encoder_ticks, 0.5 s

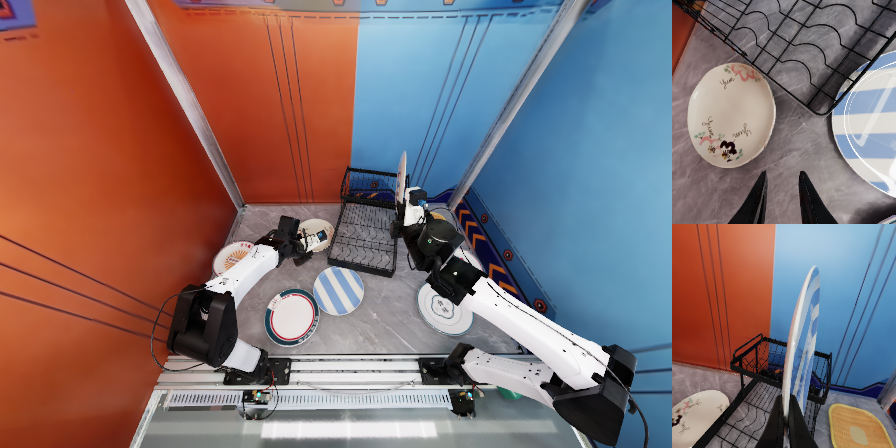R joints 39 69 61 8 32 -6, 357 -126 390, 99 13 0, 13 -99 11, 4. L joints -15 91 63 -29 13 49, 373 163 125, 46 -35 -82, -85 -43 -29, 28. Camera -56 58 795, 65 0 -76, 0 -100 0
2493,2834,2741,2134,2409,1982,4,1874,3079,2767,1716,2201,2600,28

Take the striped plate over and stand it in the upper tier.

2426,2948,2880,2099,2338,2157,0,1926,3066,2692,1859,2195,2919,28
